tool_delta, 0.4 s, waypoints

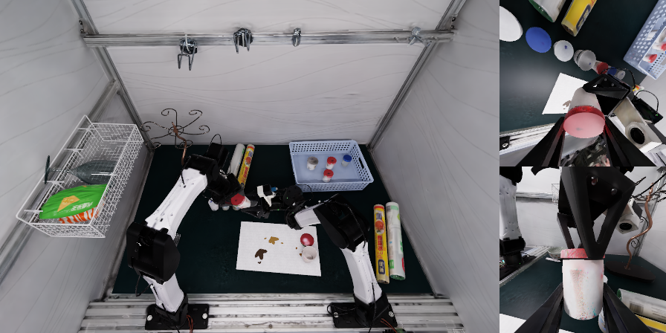R -26 766 427, -99 -9 -8, -7 -6 100, 45. L -53 717 423, 45 89 9, 80 -44 41, 52. Camera 905, -1 78 62, 100 1 0

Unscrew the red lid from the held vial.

R500499500500500500486 L497503489499500499493
